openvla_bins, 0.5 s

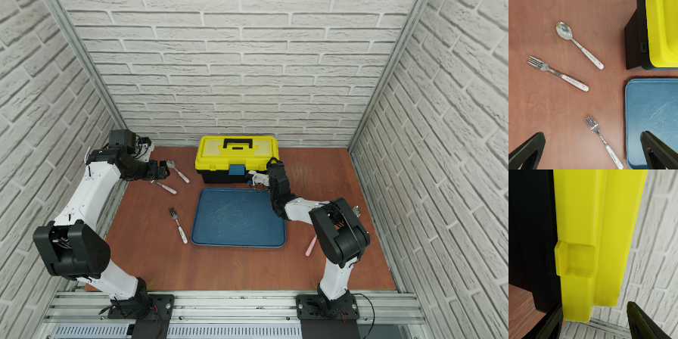R 80 -14 944, -2 -61 79, -6 -79 -61, 62. L -370 16 850, 12 18 98, 99 -5 -11, 90. Camera 895, 1 -62 -78

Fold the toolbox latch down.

126 147 122 133 128 128 169 128 128 128 128 128 128 255
